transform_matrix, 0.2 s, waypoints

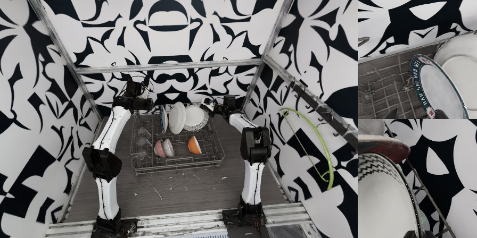R 581 -187 215, 60 76 -26, 76 -44 49, 5. L 538 134 299, 70 -29 -65, -32 -95 8, 29. Camera -125 10 862, 68 -5 -73, -8 -100 -1
right matrix: -0.258 0.756 0.602 0.581 0.487 -0.437 0.756 -0.187 0.835 0.488 -0.255 0.215; gripper: 0.005
left matrix: 0.639 -0.315 0.702 0.538 -0.145 -0.945 -0.292 0.134 0.756 0.084 -0.650 0.299; gripper: 0.029

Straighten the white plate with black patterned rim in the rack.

right matrix: -0.407 0.674 0.616 0.593 0.482 -0.414 0.772 -0.188 0.776 0.611 -0.157 0.222; gripper: 0.000
left matrix: 0.625 -0.176 0.761 0.423 -0.080 -0.984 -0.162 0.237 0.777 0.040 -0.628 0.356; gripper: 0.030
